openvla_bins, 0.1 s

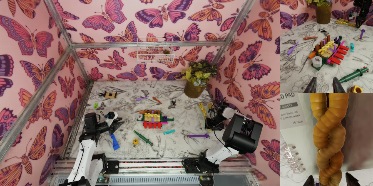R 506 258 883, 1 64 77, 98 13 -12, 44. L -117 176 762, 84 -21 51, 50 66 -55, 28. Camera 885, -2 -63 -78

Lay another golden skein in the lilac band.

127 128 128 128 128 129 118 128 128 128 128 128 128 72
